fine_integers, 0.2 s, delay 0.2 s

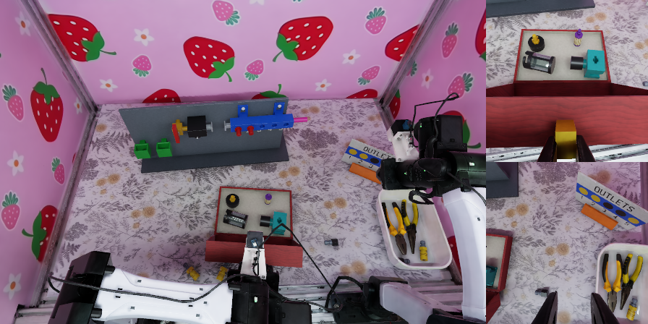R 256 -326 264, 50 0 -87, 0 -100 0, 32. L 86 3 180, 71 -10 -70, -13 -99 2, 16. Camera -90 42 874, 55 -4 -84, -5 -100 1
25622,-32647,26430,30334,-24,8148,3162,8581,265,18000,28352,-1680,11851,1613

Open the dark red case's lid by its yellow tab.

25640,-32640,26447,30328,-22,8179,3226,8445,209,17131,28747,-1652,11387,1204
